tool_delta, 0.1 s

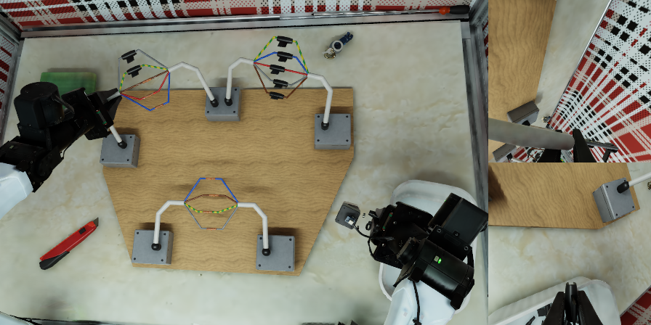R 132 809 111, -25 84 49, 43 -35 83, 10. L -388 789 373, 36 59 72, -30 -66 69, 10. Camera 942, -14 95 26, 99 14 0

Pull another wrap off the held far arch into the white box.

R458483490506488508490 L500500500500500500490
